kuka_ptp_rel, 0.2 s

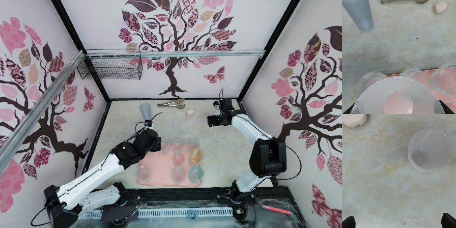R joints 7 96 74 -39 -1 -3, 411 -255 141, 49 7 -87, 16 -99 1, 89. L joints -49 61 55 -43 -24 -29, 248 140 222, 71 -15 -68, -17 -98 4, 76. Camera -115 40 887, 62 -1 -78, -2 -100 -1

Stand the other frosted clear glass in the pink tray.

R: PTP_REL {A1 -2.41, A2 6.95, A3 6.77, A4 -0.61, A5 0.77, A6 1.14}
R: GRIP(90.4)
L: PTP_REL {A1 -3.86, A2 -5.46, A3 -4.45, A4 -3.97, A5 -3.60, A6 -5.92}
L: GRIP(71.3)
